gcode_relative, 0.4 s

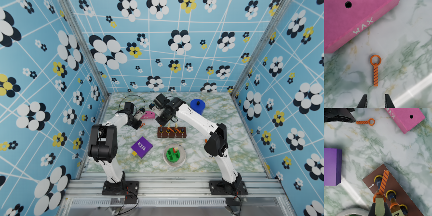R 348 75 166, 22 28 -93, 78 -62 0, 8. L 393 237 56, 32 -25 -91, -60 -80 0, 21. Camera -116 65 884, 62 0 -78, 0 -100 -1

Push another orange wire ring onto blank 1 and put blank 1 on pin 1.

T1 G91 G1 X-0.6 Y0.0 Z-0.6 A0.4 B-0.3 C-0.1 S0.0
T2 G91 G1 X0.0 Y0.0 Z0.0 A0.0 B0.0 C0.0 S22.1
